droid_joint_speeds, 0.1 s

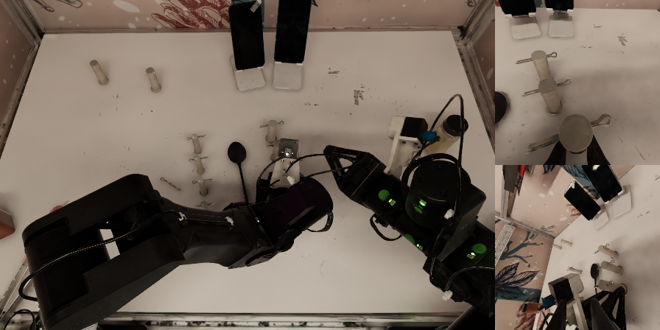R joints 35 57 22 19 1 57, 280 -107 191, 78 55 -30, 10 -59 -80, 24. L joints -61 115 55 20 -39 -35, 313 -48 55, 83 -21 -51, -19 -98 9, 19. Camera 9 30 700, 44 1 -90, 1 -100 -1

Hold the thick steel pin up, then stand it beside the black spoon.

[0.00, 0.00, 0.00, 0.00, 0.00, 0.00, 0.73, -0.02, 0.14, 0.01, 0.12, -0.06, 0.00, 1.00]
